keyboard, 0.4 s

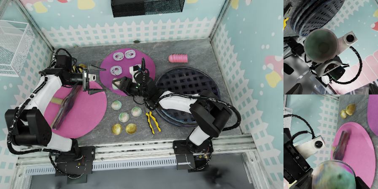R -137 710 426, -88 26 40, 33 94 12, 57. L -196 655 417, 97 22 8, 8 -63 77, 90. Camera 899, -2 89 46, 100 2 0

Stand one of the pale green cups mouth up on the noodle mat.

R> f2 x12 L> d4 f1 s3
